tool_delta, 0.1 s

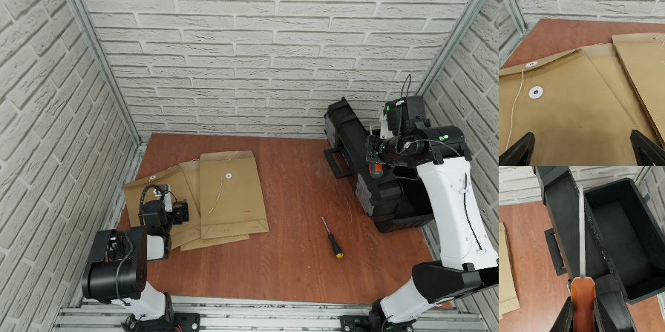R 349 537 483, 9 79 60, 99 0 -16, 20. L -271 830 497, -6 46 89, 100 0 6, 94. Camera 889, 1 78 63, 100 -1 0

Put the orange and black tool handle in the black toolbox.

R525531489505507494480 L500500500500500500501
